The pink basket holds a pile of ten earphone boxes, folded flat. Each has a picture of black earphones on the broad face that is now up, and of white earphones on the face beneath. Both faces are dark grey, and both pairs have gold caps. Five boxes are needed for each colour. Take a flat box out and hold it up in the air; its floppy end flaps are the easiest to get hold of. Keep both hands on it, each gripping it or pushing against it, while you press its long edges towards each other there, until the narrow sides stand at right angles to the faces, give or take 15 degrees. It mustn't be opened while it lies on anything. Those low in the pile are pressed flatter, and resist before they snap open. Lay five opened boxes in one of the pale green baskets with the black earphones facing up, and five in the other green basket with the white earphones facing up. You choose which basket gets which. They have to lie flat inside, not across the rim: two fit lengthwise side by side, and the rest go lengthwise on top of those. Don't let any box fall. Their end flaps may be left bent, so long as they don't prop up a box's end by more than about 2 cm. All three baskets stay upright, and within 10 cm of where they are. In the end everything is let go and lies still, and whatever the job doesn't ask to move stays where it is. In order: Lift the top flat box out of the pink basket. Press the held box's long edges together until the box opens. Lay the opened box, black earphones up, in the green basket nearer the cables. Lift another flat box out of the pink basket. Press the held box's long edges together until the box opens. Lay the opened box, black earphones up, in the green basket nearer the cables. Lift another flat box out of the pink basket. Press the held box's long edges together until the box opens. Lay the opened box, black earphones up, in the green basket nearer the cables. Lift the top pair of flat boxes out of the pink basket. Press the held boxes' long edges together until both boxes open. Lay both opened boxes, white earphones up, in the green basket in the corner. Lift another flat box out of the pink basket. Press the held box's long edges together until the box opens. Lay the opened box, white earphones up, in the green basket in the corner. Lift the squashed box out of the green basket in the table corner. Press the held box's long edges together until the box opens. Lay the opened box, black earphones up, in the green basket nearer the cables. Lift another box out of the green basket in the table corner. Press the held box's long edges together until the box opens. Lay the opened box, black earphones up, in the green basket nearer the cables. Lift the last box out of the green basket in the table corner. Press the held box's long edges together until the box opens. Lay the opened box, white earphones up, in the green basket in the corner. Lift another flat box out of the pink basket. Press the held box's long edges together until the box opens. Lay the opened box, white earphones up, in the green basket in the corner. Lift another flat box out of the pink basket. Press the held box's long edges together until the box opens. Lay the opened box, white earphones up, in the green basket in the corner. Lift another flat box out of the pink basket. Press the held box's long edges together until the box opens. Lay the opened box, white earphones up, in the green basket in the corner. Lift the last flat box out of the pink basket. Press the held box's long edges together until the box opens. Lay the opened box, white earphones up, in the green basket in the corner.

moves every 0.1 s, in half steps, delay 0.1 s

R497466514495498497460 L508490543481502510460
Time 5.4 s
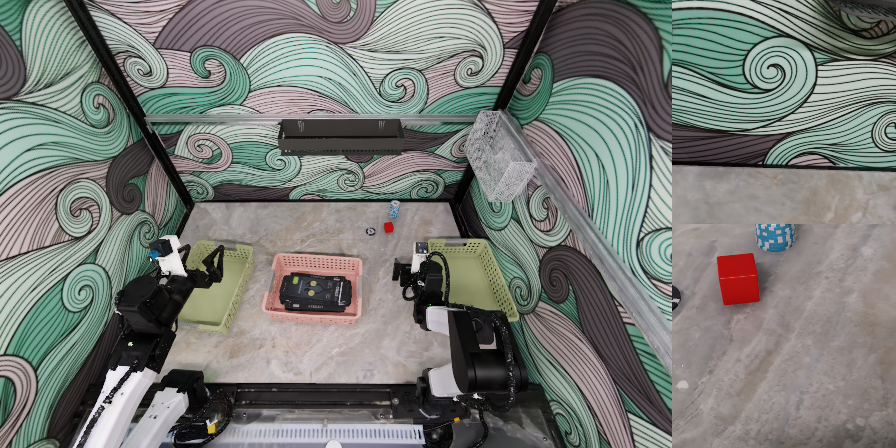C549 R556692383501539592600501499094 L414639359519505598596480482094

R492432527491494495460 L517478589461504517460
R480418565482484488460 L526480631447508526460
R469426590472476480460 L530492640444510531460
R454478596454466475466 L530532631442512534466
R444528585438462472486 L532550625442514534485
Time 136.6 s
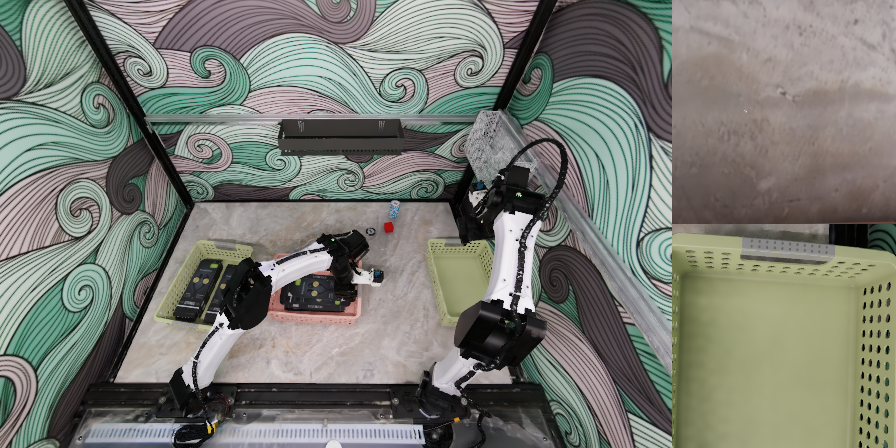C549 R591648374517589542598480502083 L510711362528596497491500400058

hold
hold
hold
hold
L501510498500500500514
L504520497500500500510
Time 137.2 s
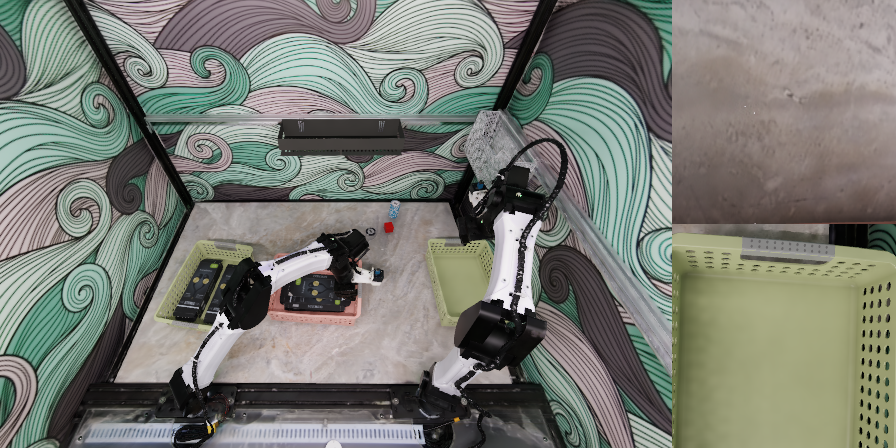C549 R591648374517589542598480502083 L510710363529596498491500400060

L502518496500500500506
L502516496
L500516496
L500516496
L500516496
L500516496
L500516496
L500514496
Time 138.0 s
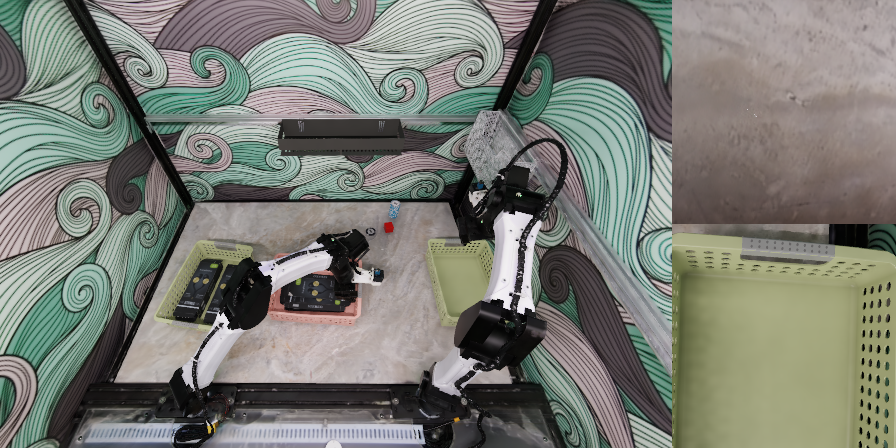C549 R591648374517589542598480502083 L511711363529596498491501400069

L502508496
L499504497
hold
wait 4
R481490505517506507500 L498502499499500502494
R463482509532510516500 L498502499499500502494
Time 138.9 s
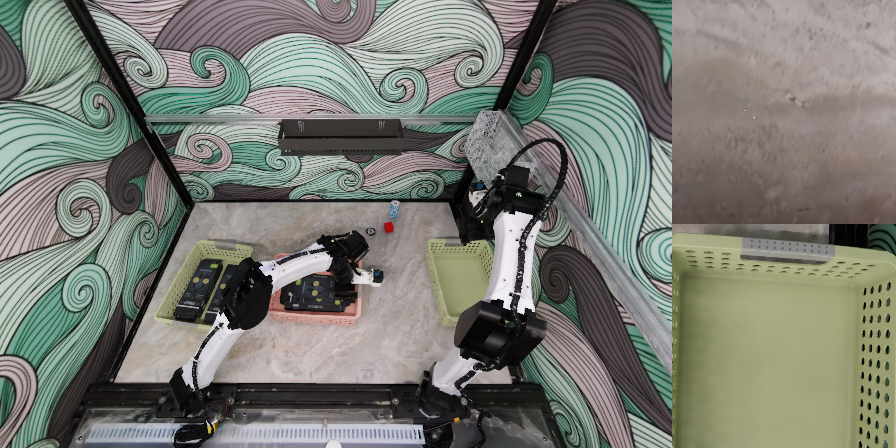C549 R591648374517589543598480502083 L511712363529596498491501400068

R448474512546514525500 L498476499497500494488
R437464520553514532500 L498448499493502487488
R433462527557512538500 L494402499493502476488
R430468528557510541500 L488356500494502462488
R427470524557506545500 L482306504498502451494
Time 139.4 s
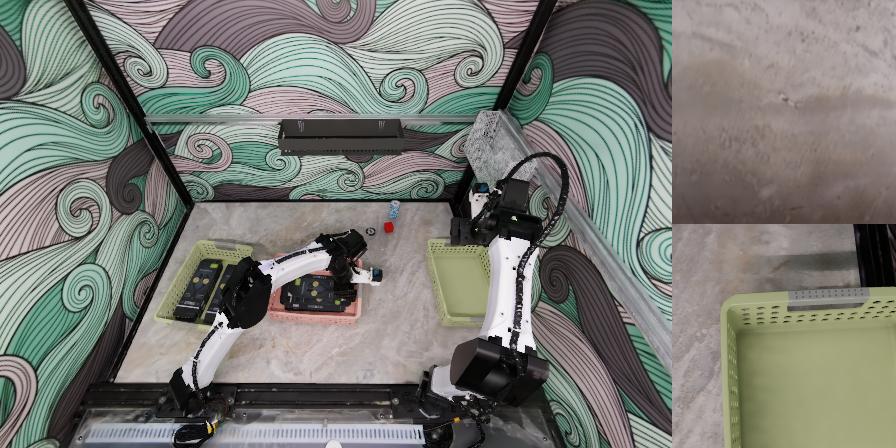C549 R582643372510577562599495490083 L510710363533594494492497400058

R425464520556502547500 L477274504500502443494
R424458513555498549500 L470270501502504439494
R423458508555494549500 L458286493498506442504
R419462498554490551500 L452302487497508443500
R417464493552486551500 L453306486494508444500
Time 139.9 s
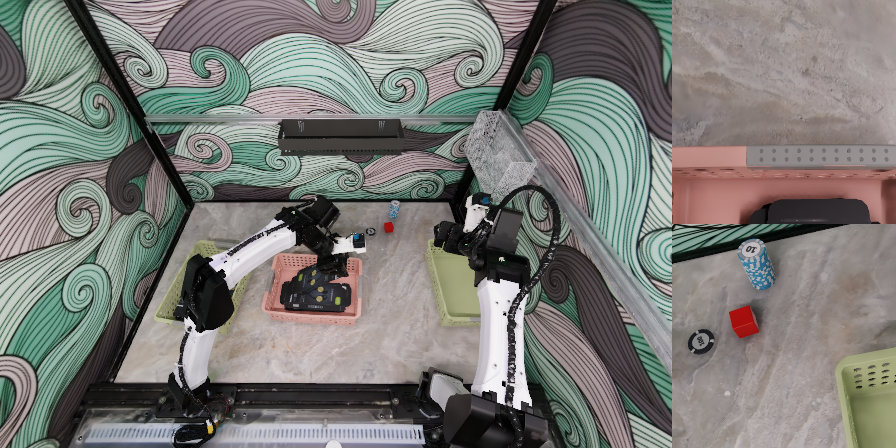C549 R568640369495555583597524490083 L504675366561579495494498400058

R416464486549482552500 L466302483496506441500
R417464481549478552500 L477288483496506436500
R416464479544472552500 L494290490493496434500
R415462480543468551500 L503296495486488435500
R414450491539462549500 L510316503477480439500
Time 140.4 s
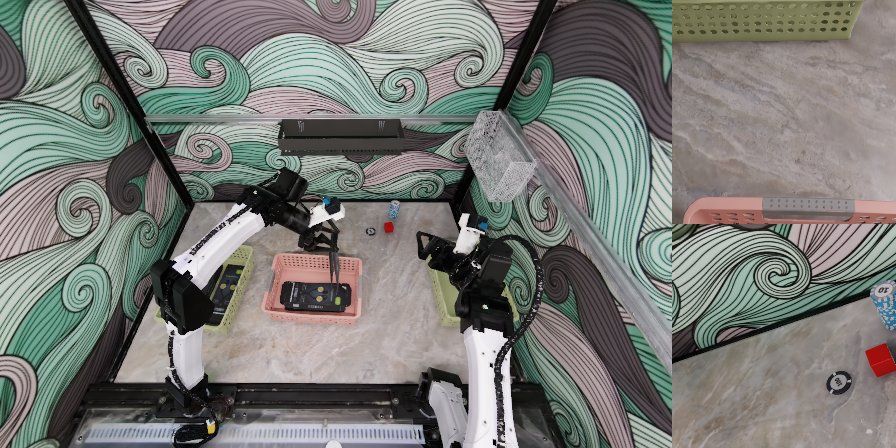C549 R554637363474527593585552509083 L498647369582556492496492400058

R413444500537460548500 L516326513468478441500
R414434503534456546500 L512332516463478443500
R414432498531456547500 L505336512459482445500
R415434489528454545500 L496334503458486447500
R417440481526452544500 L489328491460492448500
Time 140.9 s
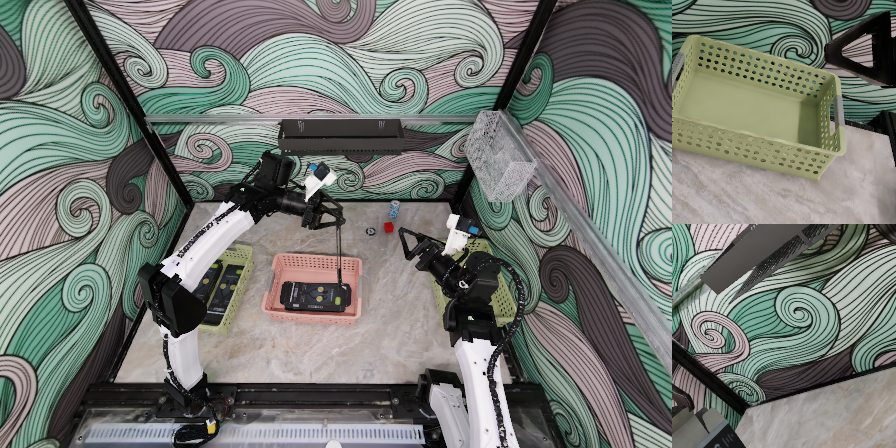C549 R537628361448498586562569538083 L502627374595530496507465406058

R419446469522448542500 L481326480461498451500
R420448458522448539500 L474326469463504452500
R424454444518444537500 L467334461462508456500
R427458434517444535500 L463340452463512459500
R433464422515442531500 L457346442467518465500
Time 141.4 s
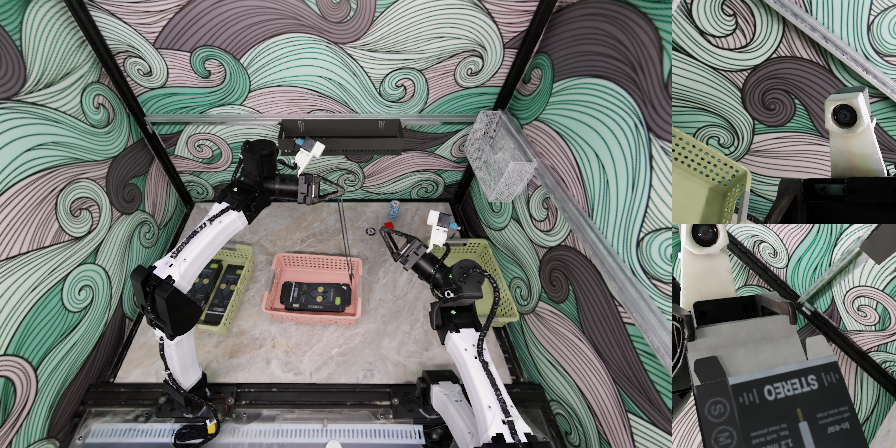C549 R522621356427476564527576559083 L501608375600506494499436423058

R436470414513440530500 L452352434467520468500
R443478405511440526500 L447360427469522474500
R447486398508438523500 L442368420471524477500
R467490423507456516500 L452392430485518482500
R485496453504474509500 L463416443496510486500
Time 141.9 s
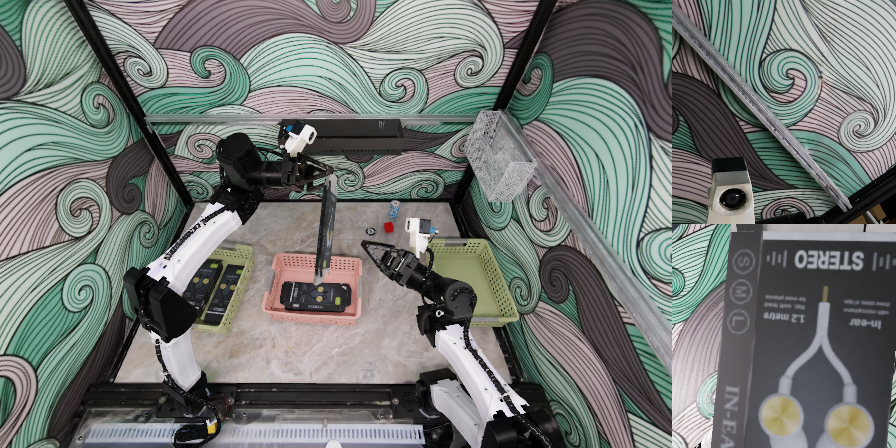C549 R509616341415460533491574567083 L496592369598490482482418446058

R495502479502488505500 L471436457504504489500
R498510492498494504500 L477448467508500490500
R496516500496496500500 L478454470509498491500
R496520503494496499500 L479454472511498492500
R497516505494498499500 L481458476511496492500
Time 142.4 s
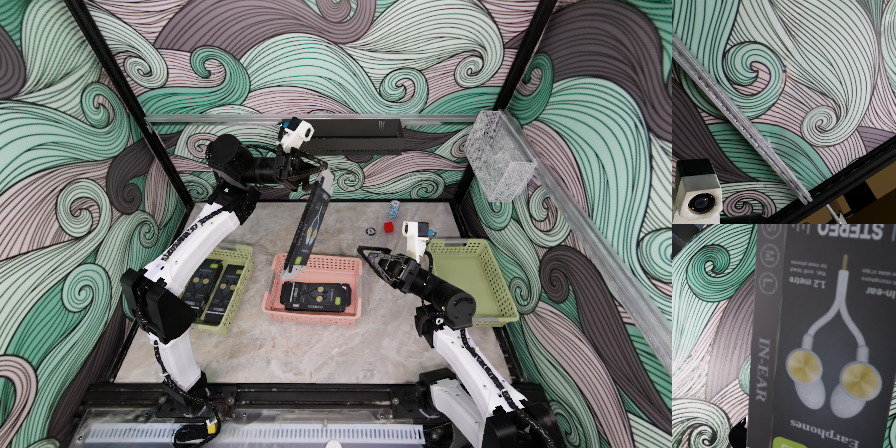C549 R509614336414456525484571569083 L494587365597487479477416450058

R498512504 L486468483510496494500
R499504502 L494482494505498496500
L500496504
L501502510
L503504511
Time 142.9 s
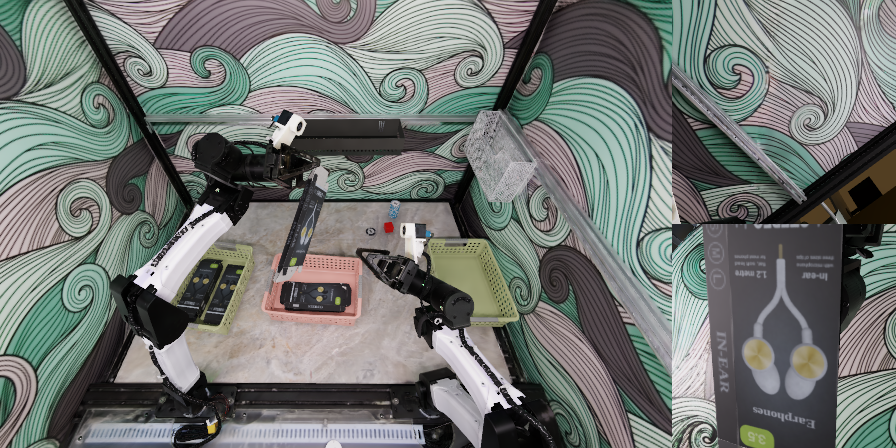C549 R508616336413457525483573567083 L492582362596485478475420446058

L504504509
L504504509
L504504509
L505506507
L505506507
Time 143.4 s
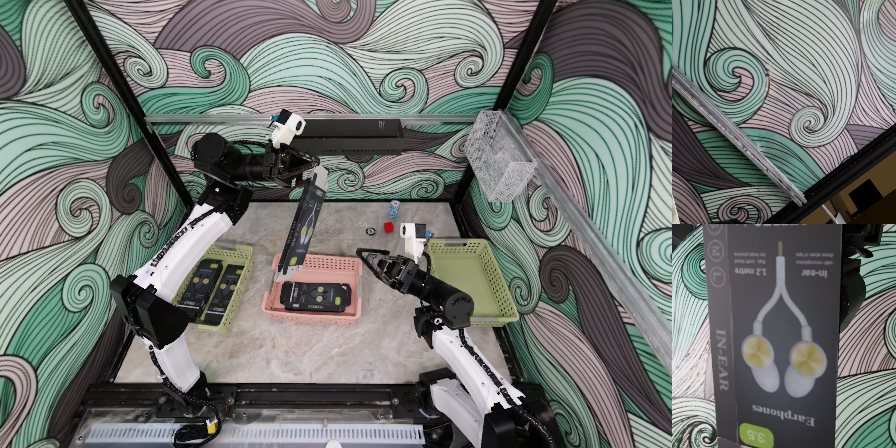C549 R508616336413457525483573567083 L492582362596484479475420446058

L505508507
L503506506
L503504504
hold
hold
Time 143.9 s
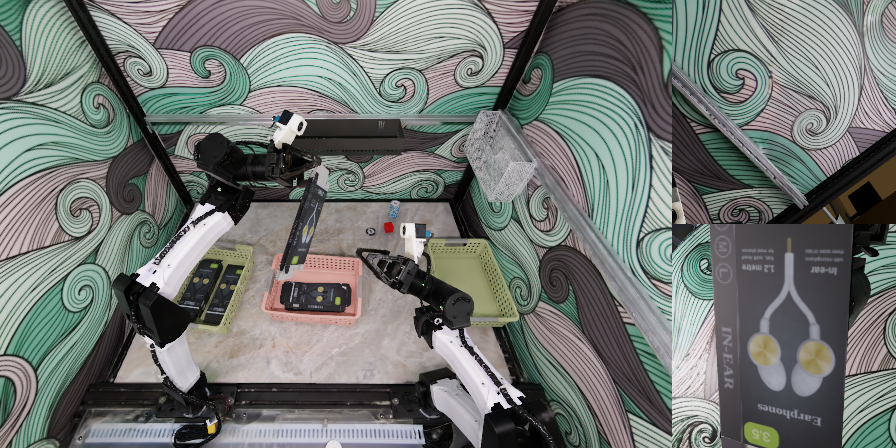C549 R508616336413457525483573567083 L492583363597484479475419446058

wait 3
R459482512500500500510
R418462523500498500510
R392446534500498500506
R394442547500506500500
R408452550499510502500
